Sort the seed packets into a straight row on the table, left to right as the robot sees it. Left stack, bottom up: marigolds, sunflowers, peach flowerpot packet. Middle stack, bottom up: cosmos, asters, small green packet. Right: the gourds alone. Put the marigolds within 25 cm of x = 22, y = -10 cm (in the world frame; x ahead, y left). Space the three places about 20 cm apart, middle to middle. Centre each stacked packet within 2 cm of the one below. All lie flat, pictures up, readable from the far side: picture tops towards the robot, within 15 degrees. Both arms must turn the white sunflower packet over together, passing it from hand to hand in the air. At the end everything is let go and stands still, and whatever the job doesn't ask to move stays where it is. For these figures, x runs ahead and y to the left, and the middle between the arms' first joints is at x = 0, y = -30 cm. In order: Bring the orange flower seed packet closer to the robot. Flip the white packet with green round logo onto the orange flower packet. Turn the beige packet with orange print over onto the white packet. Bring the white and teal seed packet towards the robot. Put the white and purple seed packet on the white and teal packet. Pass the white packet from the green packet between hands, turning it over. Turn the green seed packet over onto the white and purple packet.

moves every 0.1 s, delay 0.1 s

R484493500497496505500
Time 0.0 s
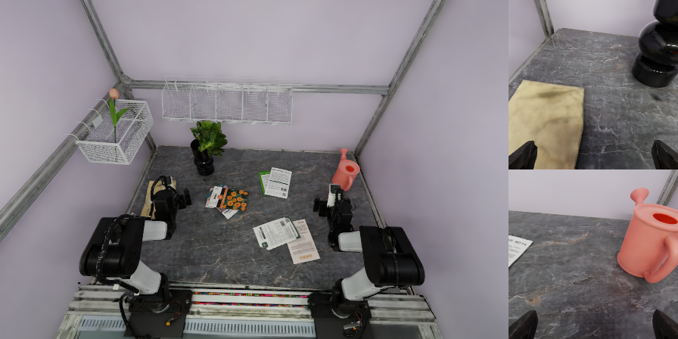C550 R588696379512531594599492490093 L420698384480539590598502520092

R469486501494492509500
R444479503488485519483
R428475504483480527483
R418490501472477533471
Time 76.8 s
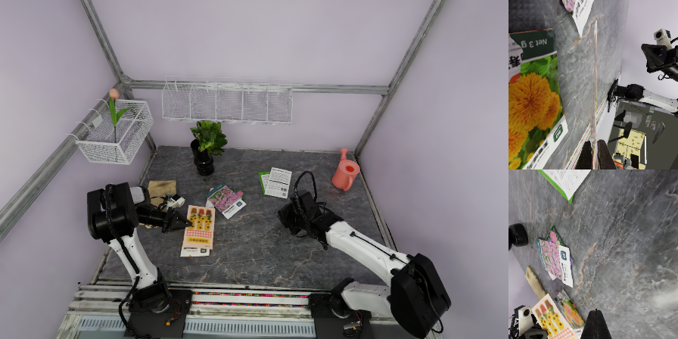C550 R537690352461572557544569443000 L443699344593536498535407497003

R591487514517525489500 L502502485497508498500
R591488512515525488500 L503503487495506499500
R581493508510521488500 L502504488494505499500
R569497505507516489500 L502505489493504499500
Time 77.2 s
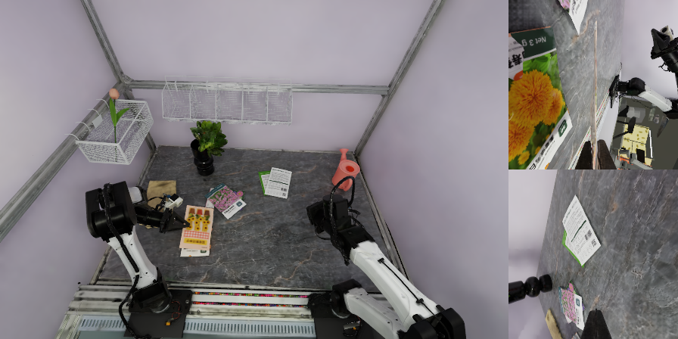C550 R568681356487560579534578447000 L443698343594535495535406493003

R542505502502509492500 L502504491494503499500
R521511500499503494500 L502503494496502499500
R505513499497499497500 L502501496497501500500
R503513499497500498500 L502500497
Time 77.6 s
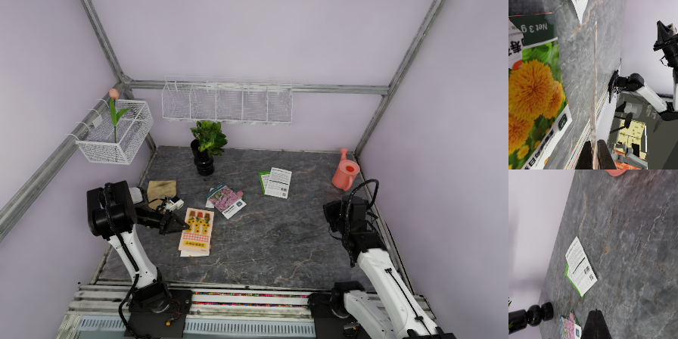C550 R575679356494558581535577447000 L443699341593534492534406496003

R502513499497500499500 L501500498
R503513499497501499500
R503511500
R503505501
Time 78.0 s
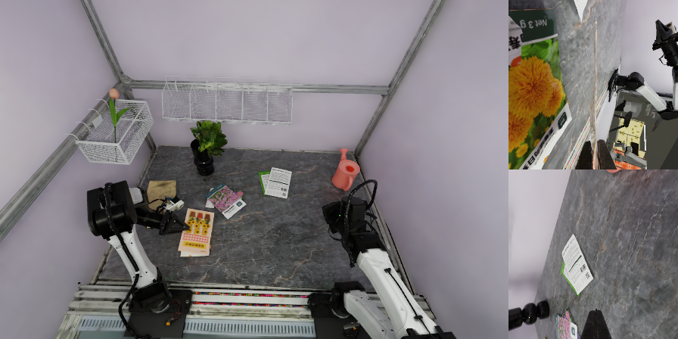C550 R575682355494560579536576445000 L443699341594534491534406497003

R503501502
R502498502
R501498502
R501498501
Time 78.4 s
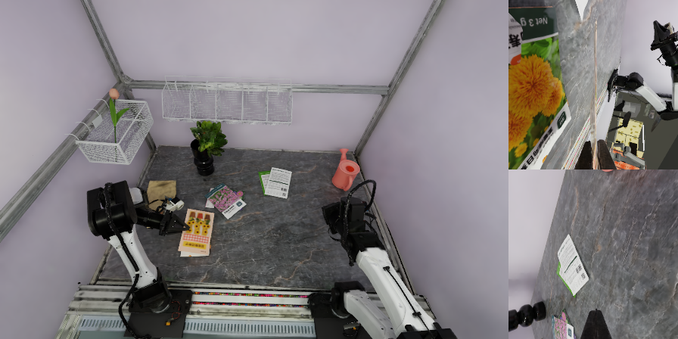C550 R575683356495561579536575445000 L443699341594534491534406498003

hold
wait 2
L501510501501502500500
L501520501501503500500
L501523501501503500500
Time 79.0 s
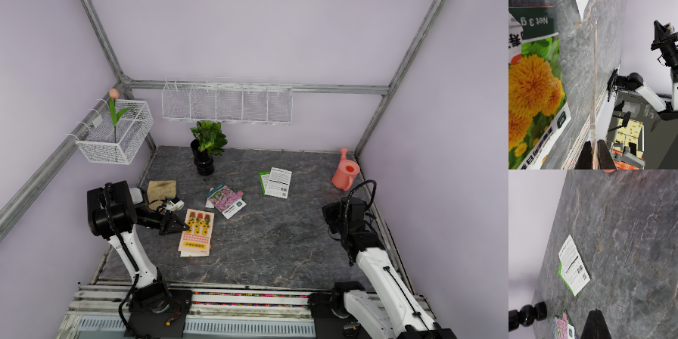C550 R575683356495561579536575445000 L443700340594534490534406499003

L500523501502502500500
L496521502505502514500
L492521502507502527500
L489524503508502539514
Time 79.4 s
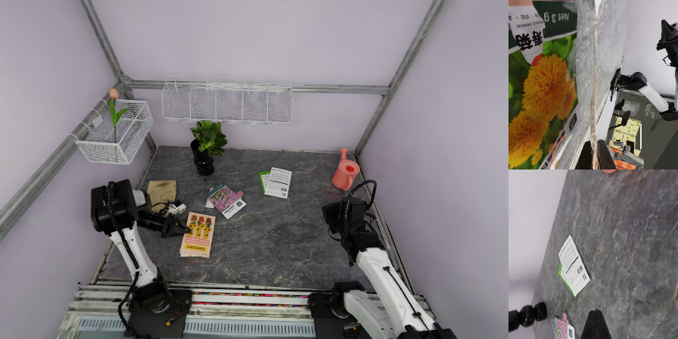C550 R576683356495560579536575445000 L444706339591540488540408499003

L486525508509501546511
L487523511506499535518
L487520512503498522510
L488515513502497512506
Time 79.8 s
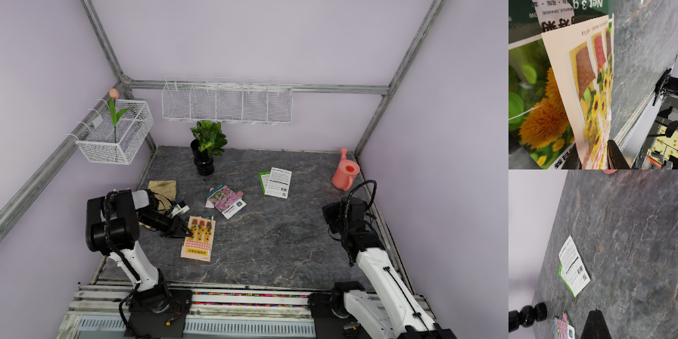C550 R576683356495560580536575445000 L443710338572569489568427491024

L491510510502498507500
L494507508503499504500
L495505507503499503500
L497504506503500502500
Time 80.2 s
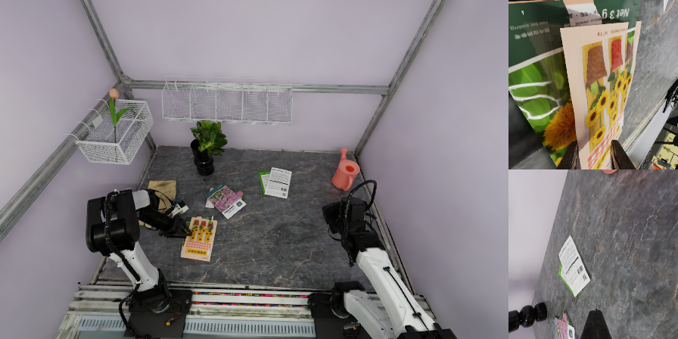C550 R576683356495560580536575445000 L441712340569572490572431492024

L498502504
L499501502
hold
hold
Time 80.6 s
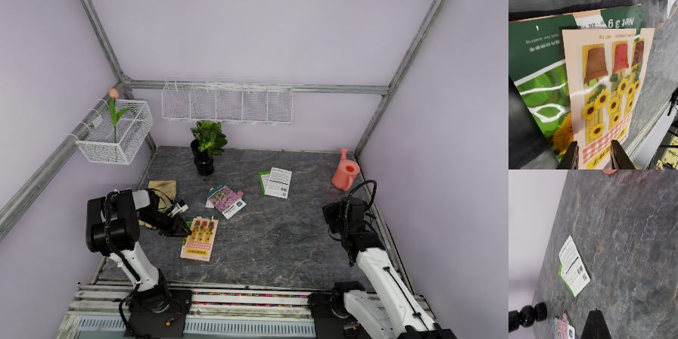C550 R576683356495560580536575445000 L441713341568573492573432491024

hold
L491497501
L483494502
L478482500506504504500
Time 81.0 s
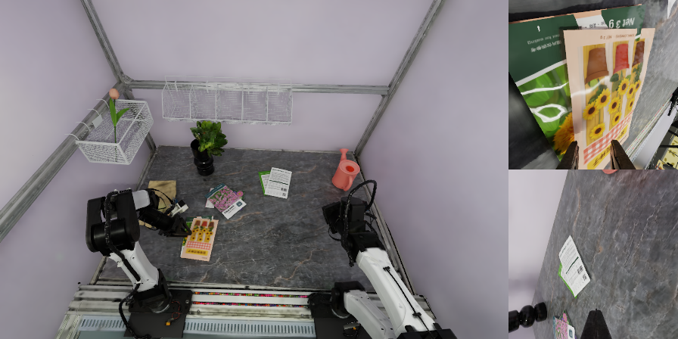C550 R576683356495560580536575445000 L439712341568573492573432491024

L479471497512508508500
L497466492525524518515
L511463491537537526515
L531471492539547530527
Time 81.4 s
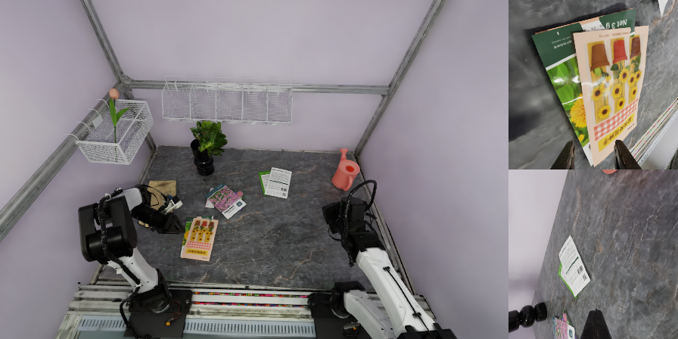C550 R576683356495560580536575445000 L438702340553585500577452458042

L543482495536551530520
L548494500530548528528
L548501504526544526518
L550511507519543526511
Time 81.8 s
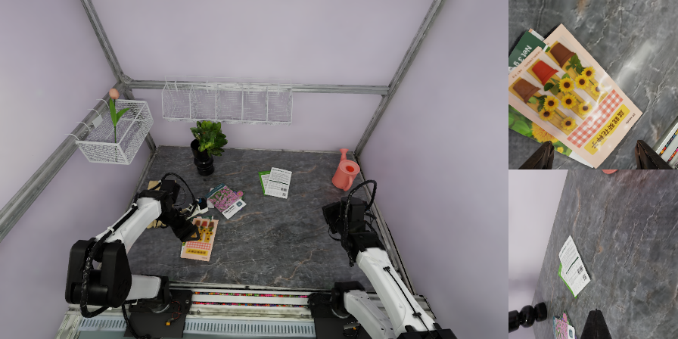C550 R576683356495560580536576445000 L456700335531595502545487412074

L553517509515544527500
L542524514507536526500
L531524520502529524500
L513523521503515516500
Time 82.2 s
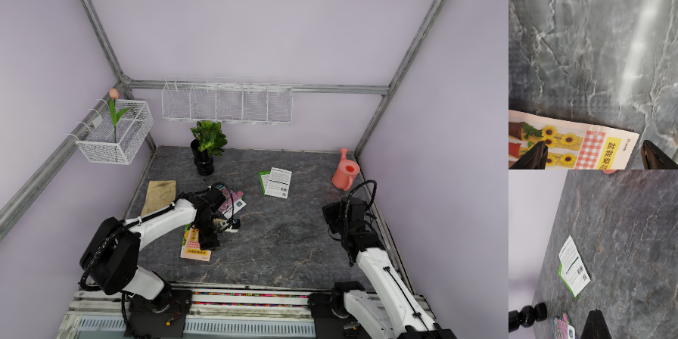C550 R576683356495560580535576445000 L470709334508600496510496401075

L504522515504508509500
L499518507504504503500
L500517506504502501500
L499512506503502500500
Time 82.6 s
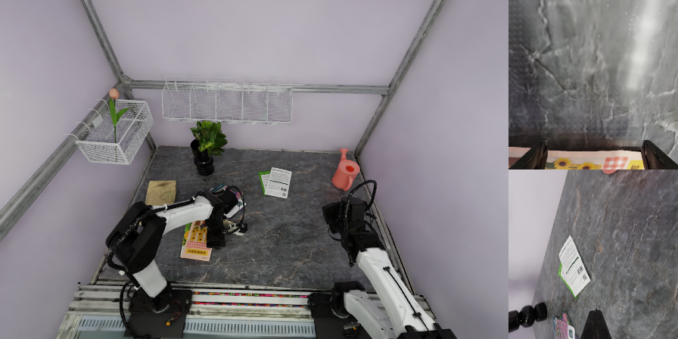C550 R576683356495560580535576445000 L470716337500600497505497400075

L497506507503502499500
L494501508503502499500
L491500508503501499500
L488499509
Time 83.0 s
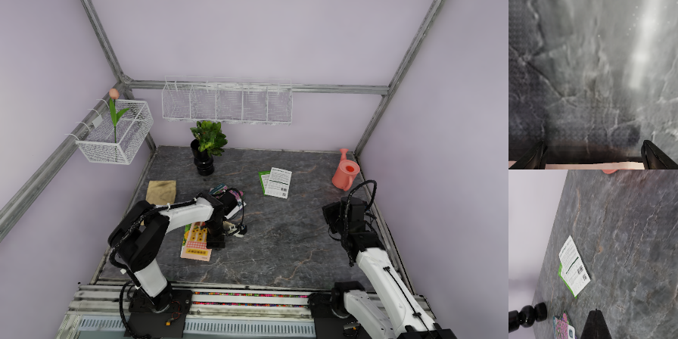C550 R576683356495560580535576445000 L469717338500600497504497400075

L487498509
L488497509503501499500
L488496509503501499500
L492495507503502499500
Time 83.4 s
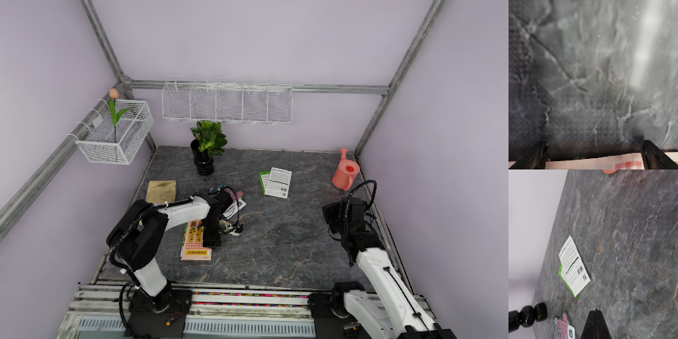C550 R576683356495560580535576445000 L465718339500600497505497400075

L496495506503502499500
L503495505503502499500
L509495505503501499500
L518481506503501499500
